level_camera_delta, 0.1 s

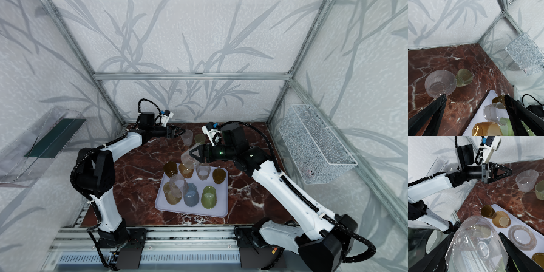R -26 491 320, -83 47 31, 56 62 56, 73. L -137 598 532, 86 36 36, 51 -61 -61, 95. Camera 799, 0 77 64, 100 0 0

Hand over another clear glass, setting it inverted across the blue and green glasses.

R506500465510490475484 L488530508508511523501
